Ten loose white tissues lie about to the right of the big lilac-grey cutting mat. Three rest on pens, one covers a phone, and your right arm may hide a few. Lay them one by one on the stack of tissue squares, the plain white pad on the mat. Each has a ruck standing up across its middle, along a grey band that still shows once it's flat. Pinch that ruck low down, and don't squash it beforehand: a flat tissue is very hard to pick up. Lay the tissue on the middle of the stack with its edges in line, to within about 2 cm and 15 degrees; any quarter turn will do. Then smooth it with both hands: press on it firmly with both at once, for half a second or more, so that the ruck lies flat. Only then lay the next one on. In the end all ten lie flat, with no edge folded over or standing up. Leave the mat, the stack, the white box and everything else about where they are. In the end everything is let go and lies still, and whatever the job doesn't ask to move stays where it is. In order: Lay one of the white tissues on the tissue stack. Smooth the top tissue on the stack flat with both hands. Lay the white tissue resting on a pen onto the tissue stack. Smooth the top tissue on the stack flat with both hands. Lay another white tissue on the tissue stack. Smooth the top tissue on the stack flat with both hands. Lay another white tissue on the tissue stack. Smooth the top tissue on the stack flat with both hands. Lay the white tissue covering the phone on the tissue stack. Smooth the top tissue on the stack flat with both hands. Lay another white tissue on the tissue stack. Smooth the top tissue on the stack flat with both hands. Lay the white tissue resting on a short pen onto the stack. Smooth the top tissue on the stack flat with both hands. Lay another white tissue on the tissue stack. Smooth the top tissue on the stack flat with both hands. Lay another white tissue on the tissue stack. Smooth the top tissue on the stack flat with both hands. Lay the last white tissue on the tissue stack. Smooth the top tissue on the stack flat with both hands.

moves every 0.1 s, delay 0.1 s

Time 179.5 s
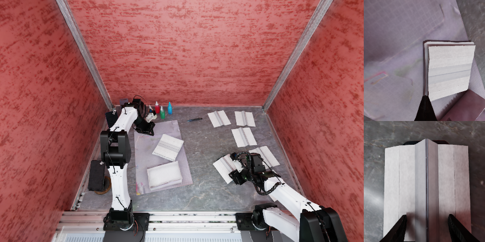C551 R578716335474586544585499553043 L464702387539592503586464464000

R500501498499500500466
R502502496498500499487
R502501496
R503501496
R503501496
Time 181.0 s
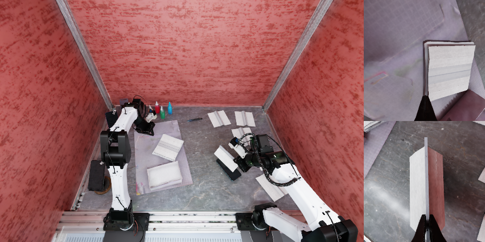C551 R570686339467587537576501565002 L464702387539592503586464464000

R477484512502495500498
R473486517503496500498
R464487523503495500498
R474487523504498500498
R474485526506499501498
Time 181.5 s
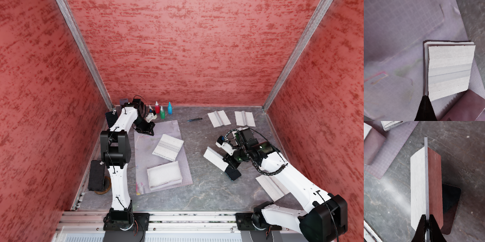C551 R557686340464589527566504575002 L464702387539592503586464464000

R470483528507498501498
R462484532507496501498
R470484527507498502498
R472485528507498502498
R469484528507497502498
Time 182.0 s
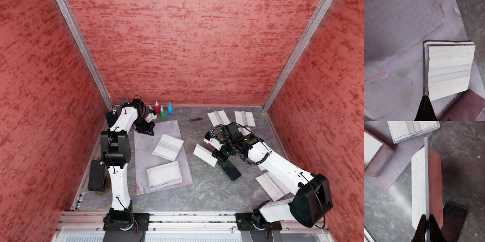C551 R545687346462589524561505579002 L464702387539592503586464464000

R460484531507495502498
R469485526507497502498
R470485526506497502498
R468485527506497502498
R460485530505495502498
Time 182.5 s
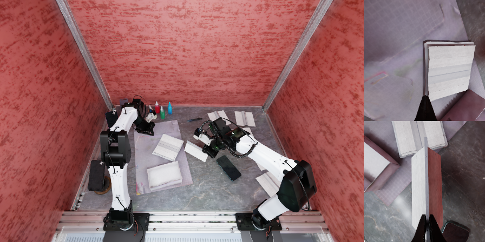C551 R533686353460589522555504584002 L464702387539592503586464464000

R470488522504496501498
R471488520504496501498
R470488520503495501498
R462487523503494501498
R471489518503495501498
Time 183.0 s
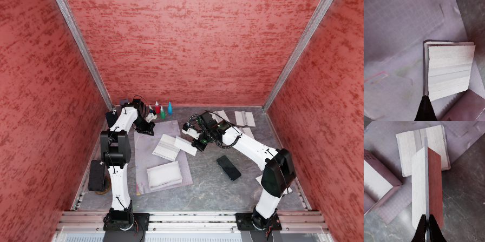C551 R519685361457588520549504587002 L464702387539592503586464464000

R472492515502494500498
R470494516502493500498
R464494520502492501498
R472496514502493501498
R480500509501495500498
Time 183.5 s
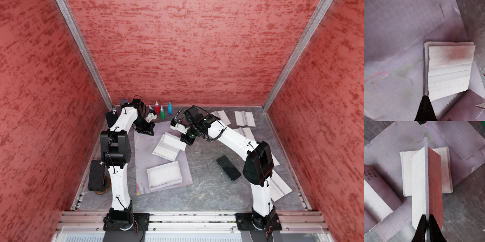C551 R505686367456588517542503591002 L464702387539592503586464464000

R485501508502497500498
R484500510502498501498
R485501509502498501498
R487499509503499501498
R489497508503499501498
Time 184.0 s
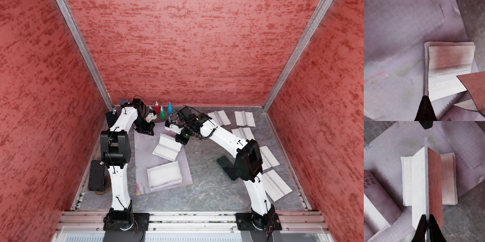C551 R499691369456589515539504592002 L464702387539592503586464464000

R490495508503499502498
R491494510503500502498
R491495510503500502498
R490495510503500502498
R492494508503500502498
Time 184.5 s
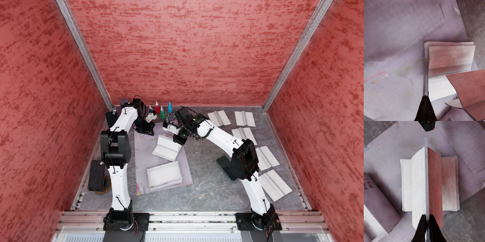C551 R496693370456589514538504592002 L464702387539592503586464464000

R494492507503500502498
R496490506503500502498
R497490507503500502498
R497489507503500502498
R497490507503500502498
R498491506503500501498
